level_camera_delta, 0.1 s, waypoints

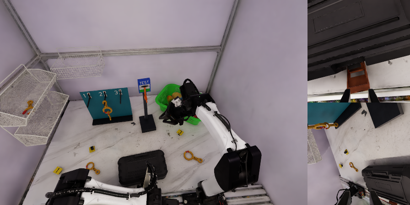R 40 569 439, -70 70 18, 67 72 -21, 24. L -41 751 183, -12 82 56, 98 19 -7, 19. Camera 822, -1 72 70, 100 1 0

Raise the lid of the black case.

R500500500501500500501 L492496515534474480501
